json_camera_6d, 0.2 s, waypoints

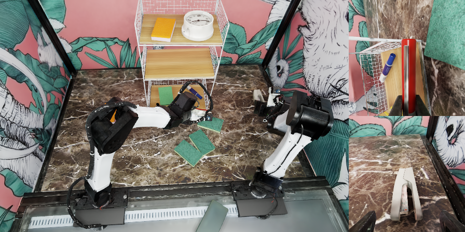R 447 -68 997, 3 -51 86, 100 4 -2, 79. L 82 -30 936, 39 -19 90, -11 96 25, 15. Camera 838, 0 -57 -82
{"right": {"position": [0.447, -0.068, 0.997], "rotation": [0.027, -0.858, -0.513, 0.999, 0.041, -0.016], "gripper": 0.079}, "left": {"position": [0.082, -0.030, 0.936], "rotation": [0.914, 0.198, -0.355, -0.111, 0.962, 0.249], "gripper": 0.015}}

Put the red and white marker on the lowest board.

{"right": {"position": [0.447, -0.068, 1.000], "rotation": [0.023, -0.856, -0.517, 0.999, 0.039, -0.020], "gripper": 0.072}, "left": {"position": [0.080, -0.029, 0.942], "rotation": [0.915, 0.197, -0.352, -0.115, 0.964, 0.240], "gripper": 0.000}}
